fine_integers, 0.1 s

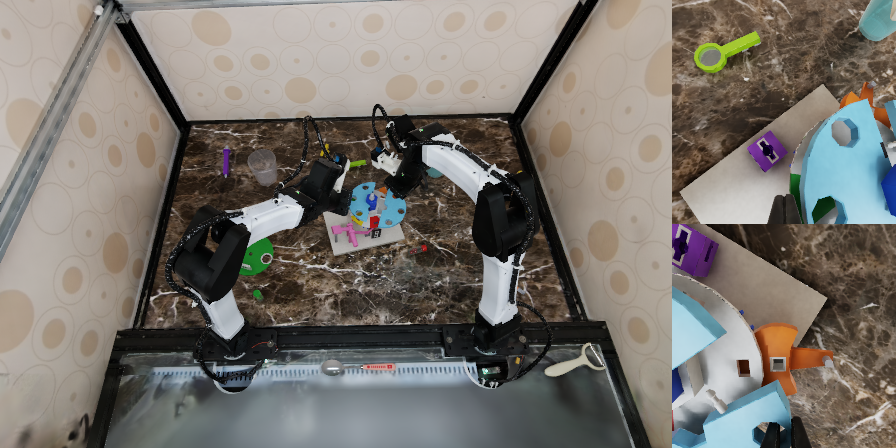R 381 -120 102, 10 10 -99, 68 -73 0, 8. L 372 27 102, 53 -44 -72, -45 -87 20, 0. Camera -150 43 923, 47 1 -88, -2 -100 -2
38112,-11987,10155,-28664,-11227,-2023,847,37164,2728,10223,25729,-5222,9325,0

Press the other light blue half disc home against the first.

38298,-11678,11274,-28570,-11196,-2491,0,37178,2747,10223,25726,-5222,9321,0
